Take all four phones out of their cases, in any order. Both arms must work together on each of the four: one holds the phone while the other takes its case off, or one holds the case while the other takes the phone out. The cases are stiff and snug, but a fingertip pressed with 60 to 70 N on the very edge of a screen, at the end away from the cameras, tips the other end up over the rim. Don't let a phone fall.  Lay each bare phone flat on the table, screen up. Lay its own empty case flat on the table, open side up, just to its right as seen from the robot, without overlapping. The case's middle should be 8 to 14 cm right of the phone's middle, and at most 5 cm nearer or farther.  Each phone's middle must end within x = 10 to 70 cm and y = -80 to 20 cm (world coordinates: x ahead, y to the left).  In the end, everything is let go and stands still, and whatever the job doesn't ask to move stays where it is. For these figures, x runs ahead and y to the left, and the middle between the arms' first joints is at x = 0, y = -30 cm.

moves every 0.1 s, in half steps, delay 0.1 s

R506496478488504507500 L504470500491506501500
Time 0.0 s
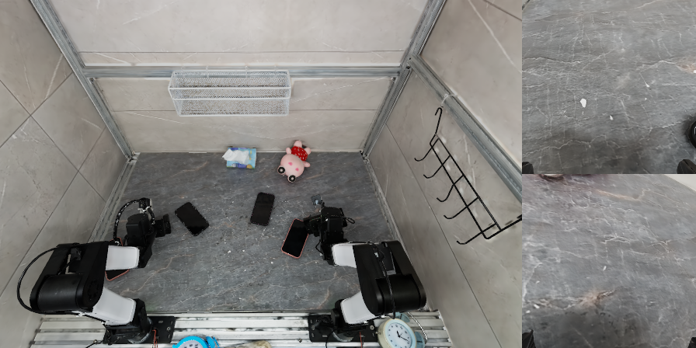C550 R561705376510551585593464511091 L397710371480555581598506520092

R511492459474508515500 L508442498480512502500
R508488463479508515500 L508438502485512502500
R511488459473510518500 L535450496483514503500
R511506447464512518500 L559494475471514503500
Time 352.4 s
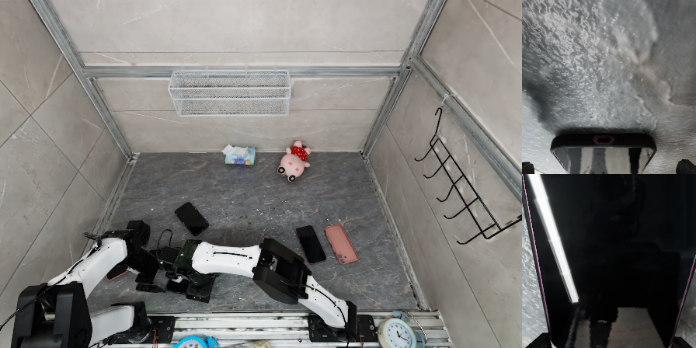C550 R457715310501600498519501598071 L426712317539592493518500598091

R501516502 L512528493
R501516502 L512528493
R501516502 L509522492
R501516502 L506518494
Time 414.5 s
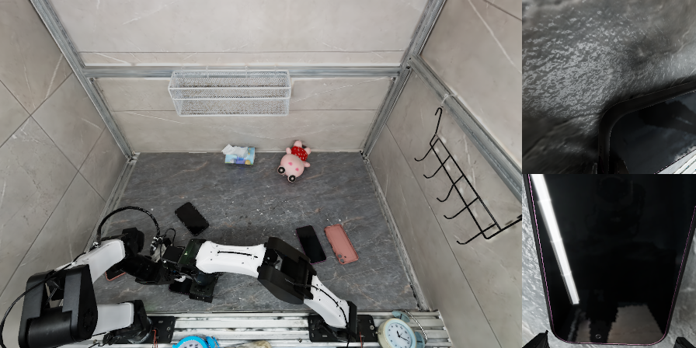C550 R460714310500600499518501598073 L425717314550586491585449488014

L480536493500506516500
L480536493500506516500
L480536493500506516500
L479536492500506516500
L479536492500506516500
R501502497 L479536492498506517500
R501502497 L480536493500506516500
L479536492500506516500
L481538491498506517500
L479536492500506516500
L480536493500506516500
L480536493500506516500
L480536493500506516500
L479536492500506516500
L479536492500506516500
L479536492500506516500
L480536493500506516500
L480536493500506516500
L480536493501506518500
L479536492500506516500
L480536493500506516500
R499504498 L480536493500506516500
R501504497 L480536493500506516500
R499504498 L480536493500506516500
R500504500 L480536493500506516500
L479536492500506516500
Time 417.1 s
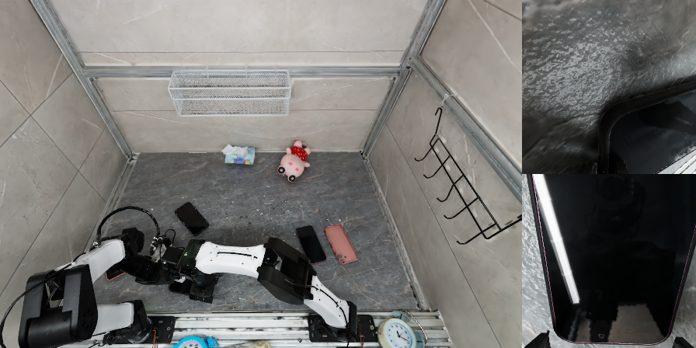C550 R460714310501600499518501598072 L425717314551586491585449488014

L479536492500506516500
L479536492500506516500
L480536493501506518500
L480536493501506518500
L480536493500506516500
L480536493500506516500
L480536493500506516500
L480536493500506516500
L480536493500506516500
L480536493500506516500
L479536492498506517500
L479536492498506517500
L479536492498506517500
L481538491498506517500
L481538491498506517500
L481536491498506517500
L481536491500506516500
L481536491500506516500
R501508502 L481536491500506516500
R501514502 L480536493500506516500
R502520499 L480536493500506516500
R500522500 L480536493500506516500
R498522501 L480536493500506516500
R498518501 L480536493500506516500
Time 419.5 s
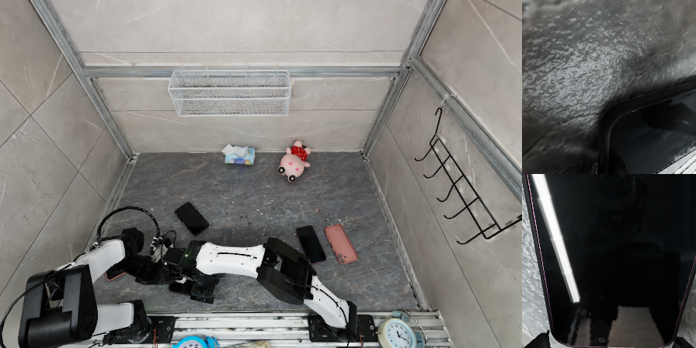C550 R461715309501600499518501598072 L425717314551586491585449488014

R497518499 L480536493500506516500
R497518499 L479536492500506516500
R498518501 L479536492498508517500
R498518501 L479536492498508517500
R498518501 L481536491498506517500
R498518501 L481538488498506517500
R498518501 L482538490498506517500
R498518501 L481536491500506516500
R497518499 L480536493500508516500
R497504499 L480536493500508516500
R498490501 L480536493500506516500
R496490505 L481536491500506516500
R492492507 L481536491500506516500
R491492505 L480536493500506516500
R494496506 L480536493500506516500
R498498504 L480536493500506516500
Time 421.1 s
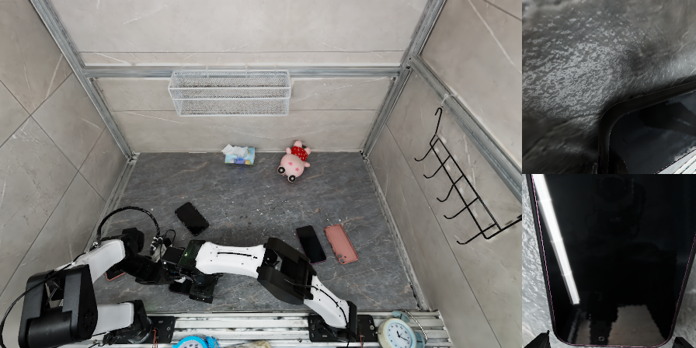C550 R460714310500600499518501598072 L425717314551586491585449488014

R496498505 L480536493500508516500
R498498504 L480536493500506516500
R496498505 L479536492498506517500
R498500504 L481536491498508517500
L481536491498506517500
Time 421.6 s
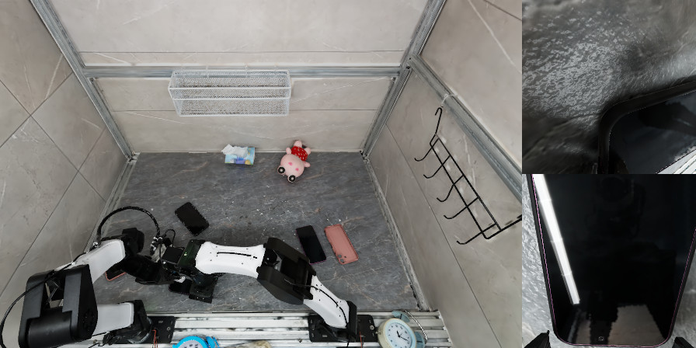C550 R459714310500600499518501598072 L425717314551586491585449488014

L481538491498506517500
L481538488498506517500
L481536491500508516500
L481536491500508516500
R500500500501500502506 L480536493500506516500
R503500498501500502506 L481536491500506516500
R503500498501500502496 L482536492500506516500
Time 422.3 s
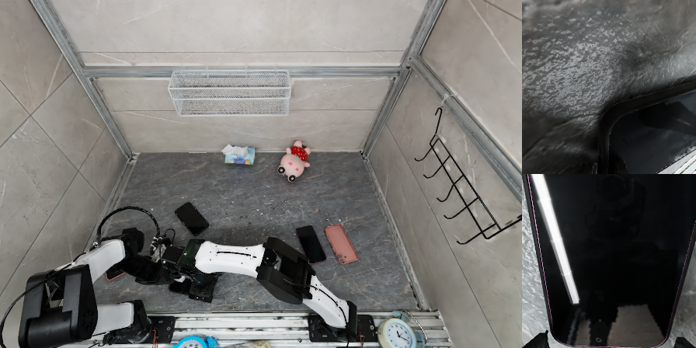C550 R460714310501600499518501598077 L425717314551586491585449488014

R503502498500500500495 L480536493500508516500
R503502498 L480536493500508516500
R503502498 L480536493500508516500
R503502498 L481536491498506517500
